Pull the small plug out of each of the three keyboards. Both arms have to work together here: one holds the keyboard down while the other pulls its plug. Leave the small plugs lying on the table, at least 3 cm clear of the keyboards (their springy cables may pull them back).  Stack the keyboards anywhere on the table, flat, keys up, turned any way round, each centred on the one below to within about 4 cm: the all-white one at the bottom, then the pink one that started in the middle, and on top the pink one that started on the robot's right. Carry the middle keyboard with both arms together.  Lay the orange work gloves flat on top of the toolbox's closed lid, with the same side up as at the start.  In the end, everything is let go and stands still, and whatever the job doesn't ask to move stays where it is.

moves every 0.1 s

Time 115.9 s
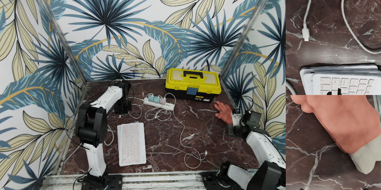C552 R626693333524585546597480487064 L466690360500600498599500512008

R492498493512470512532
R490499493512471512522
R485500495510474510511
R484500497509477509500
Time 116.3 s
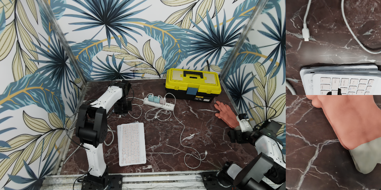C552 R628693329505583556599491504090 L466690360500600498599500512008

R485497499508479508500
R490496498508482507500
R492493498508484507500
R492493499508487505500
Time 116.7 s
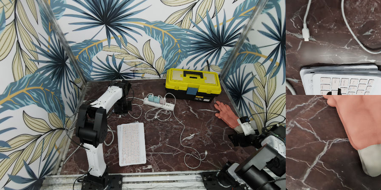C552 R628694327493580560599497517090 L466690360500600498599500512008

R491494499507488505500
R491494499507488505500
R492495500506491505500
R492494502505493504500
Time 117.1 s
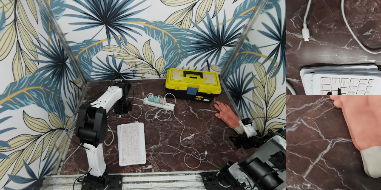C552 R628694326486577562597498524090 L466690360500600498599500512008

R491495503504495503500
R492495503503497503500
R493496503503498503500
R493496502502498503500
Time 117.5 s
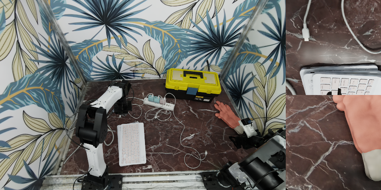C552 R627693327484576563596498527090 L466690360500600498599500512008

R495496502502498502500
R496497502
R498498501
hold
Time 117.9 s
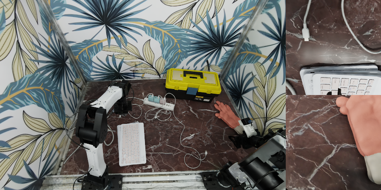C552 R626692327482575564596500528090 L466690360500600498599500512008

hold
hold
hold
R502499507498504498492
R503498514497507497492
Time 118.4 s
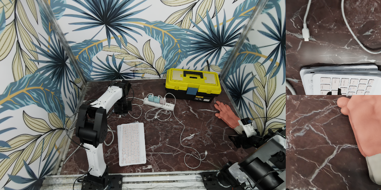C552 R625692328481575563596501528085 L466690360500600498599500512008

R508497525493512494477
R516497533491519490481
R526499537489524488471
R535498539489528486480
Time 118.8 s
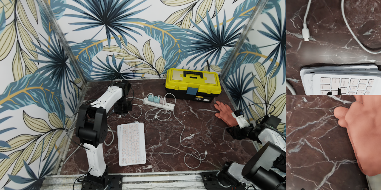C552 R624692338490582557598497521051 L466690360500600498599500512008

R542500538489531485471
R544502537489531485480
R544503536490531484472
R544502535491530483482
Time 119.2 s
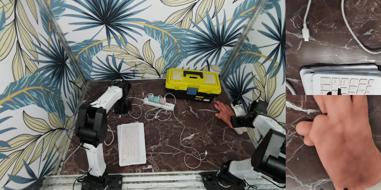C552 R632693350510589545599488501013 L466690360500600498599500512008

R544503534491530483482
R543503533491529483491
R543505531492528484500
R540507527491526485500
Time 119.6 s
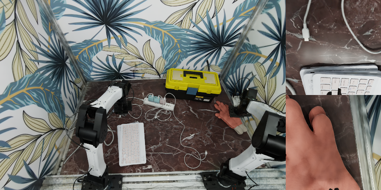C552 R641695363529590533595476482000 L466690360500600498599500512008

R530506513493520488500
R524506507496514491500
R520507503497509493500
R517513504499506494500
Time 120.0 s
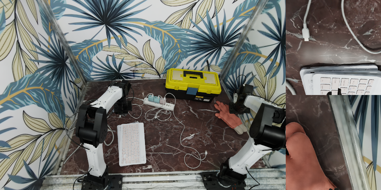C552 R646697367536590525592470474000 L466690360500600498599500512008

R515518503499505495500
R511518500500505495500
R511517499500504495500
R510517498500504495500
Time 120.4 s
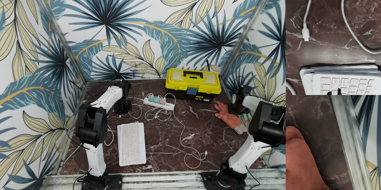C552 R647701369537589525592469474000 L466690360500600498599500512008

R510516498500504495500
R508519496499504495500
R507518494499504496500
R505520492498504497500
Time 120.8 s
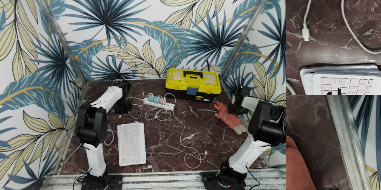C552 R648703369539588526591468473000 L466690360500600498599500512008

R505520493498504498500
R505518495498504497500
R505515495499504497500
R505513494499504497500
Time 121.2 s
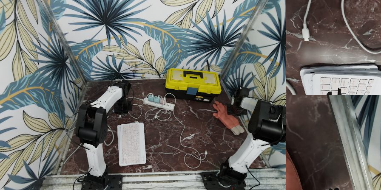C552 R648705369539588526591468473000 L466690360500600498599500512008

R505511494499504498500
R504510494498503498500
R504510494498503498500
R504510494498503498500
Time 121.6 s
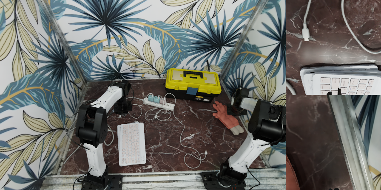C552 R648705369539588526591468473000 L466690360500600498599500512008

R504509494498503498500
R503507495499503498500
R503503497
R503499500
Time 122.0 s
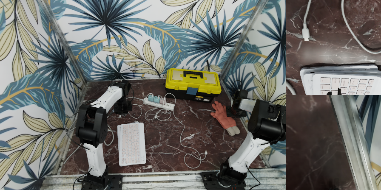C552 R649709367541588523590466471000 L466690360500600498599500512008

R502497502
R502497502
R501497502
R501498501
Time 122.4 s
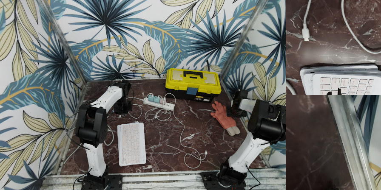C552 R649708367542588523589465471000 L466690360500600498599500512008

R500498501
R500498501
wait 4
R499491500
R498483499
R494473494502496502500
R491462491504493504500
R485458486509487506514
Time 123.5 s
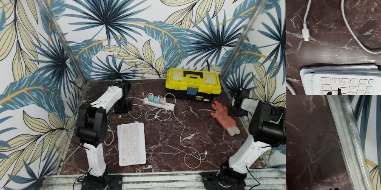C552 R648702366540588527590467472001 L466690360500600498599500512008

R481464479510482509511
R476477472509479512530
R474482474510476513521
R471487475512474513534
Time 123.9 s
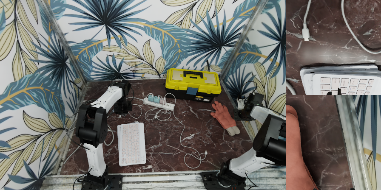C552 R644695356527588540596478482037 L466690360500600498599500512008

R470488475513473513523
R470490475514473512534
R472490479514474511523
R475492485512477509512
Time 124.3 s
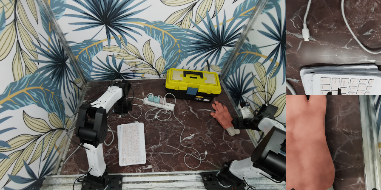C552 R640694347512585551599488497076 L466690360500600498599500512008

R477493488511479508516
R478494489510481508516
R480494488509483507509
R481494490508485507500
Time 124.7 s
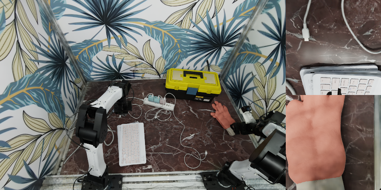C552 R637694342498581558599495511091 L466690360500600498599500512008

R482494492507487506500
R484494494506489505500
R485495493506490505500
R486495492506491505500
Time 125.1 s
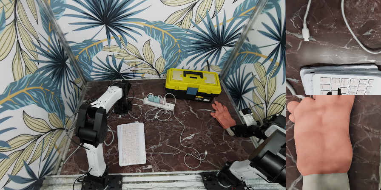C552 R636693339492579561598496518091 L466690360500600498599500512008

R487496491506491506500
R487496493505491506500
R487495496505492505500
R487496499504494505500
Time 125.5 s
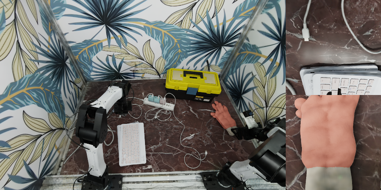C552 R635693337488578562598497522091 L466690360500600498599500512008

R489496500503495505500
R490496500503496505500
R490497500503497505500
R492497501502498504500
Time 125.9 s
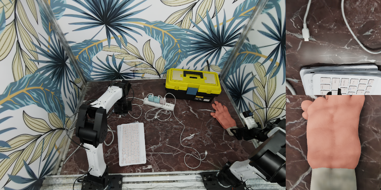C552 R633693337485576563597499524091 L466690360500600498599500512008

R495498501501499503500
R497498500
hold
hold
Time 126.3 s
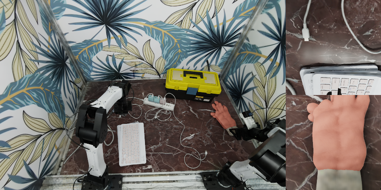C552 R632693337482575563597502525091 L466690360500600498599500512008

R502499501
R502499501
R502499501
R502499501
R502499501
R502499501
R502499501
R504504506501497499500
R505509510501493499500
R505514514500492499500
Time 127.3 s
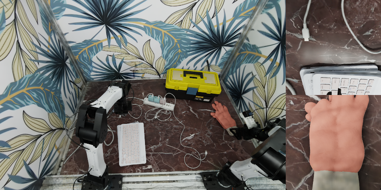C552 R633694338481576562596502527091 L466690360500600498599500512008

R503517516501491499500
R499515517502493498500
R497515518502495498500
R495515518502497498500
